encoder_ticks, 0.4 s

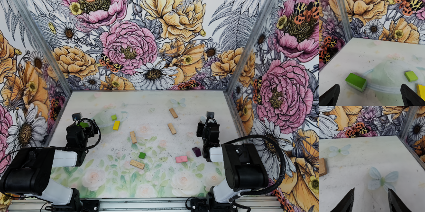R joints 1 89 23 44 10 2, 393 -323 105, 92 -14 -37, -14 -99 3, 52. L joints -1 88 20 52 -14 -2, 386 335 124, 94 22 -27, 22 -97 -3, 93. Camera -139 -58 884, 65 -1 -76, -1 -100 0
2061,3064,2312,2547,2157,2074,52,2035,3049,2276,2640,1890,2021,93

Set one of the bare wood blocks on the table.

2101,3094,2455,2367,2118,2069,47,2012,2941,2349,2352,2063,2083,93
